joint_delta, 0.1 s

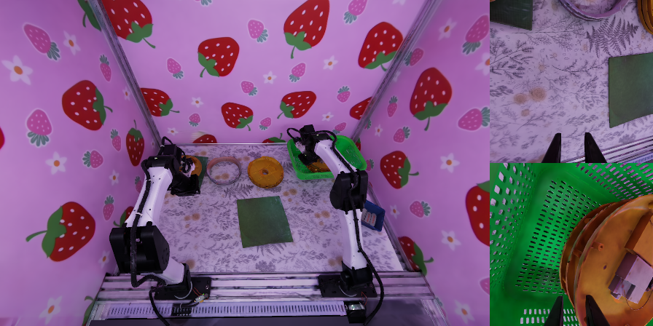R joints 11 138 130 -64 17 -23, 545 -262 99, 36 -24 -90, 42 -82 39, 20. L joints 3 88 83 -74 17 0, 306 272 186, 18 -28 -94, -1 -96 29, 21. Camera -118 77 874, 64 -1 -77, -1 -100 0

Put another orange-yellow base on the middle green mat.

R499494484527504498500 L500500500500500500499
